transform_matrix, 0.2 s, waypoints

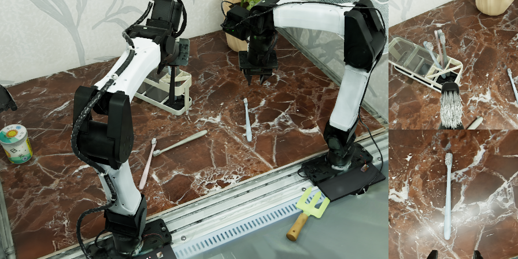R 264 -182 159, 14 -8 -99, -41 -91 2, 29. L 316 44 282, 62 -40 -67, -54 -84 0, 7. Camera -590 402 968, 65 -30 -70, -42 -91 0
right matrix: 0.904 -0.406 0.137 0.264 -0.399 -0.914 -0.077 -0.182 0.157 0.015 -0.988 0.159; gripper: 0.029
left matrix: 0.563 -0.542 0.624 0.316 -0.362 -0.840 -0.404 0.044 0.743 0.002 -0.669 0.282; gripper: 0.007

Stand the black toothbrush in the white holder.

right matrix: 0.912 -0.398 0.101 0.275 -0.397 -0.917 -0.031 -0.182 0.105 -0.012 -0.994 0.140; gripper: 0.030
left matrix: 0.418 -0.545 0.727 0.354 -0.290 -0.838 -0.462 0.016 0.861 -0.018 -0.509 0.283; gripper: 0.000
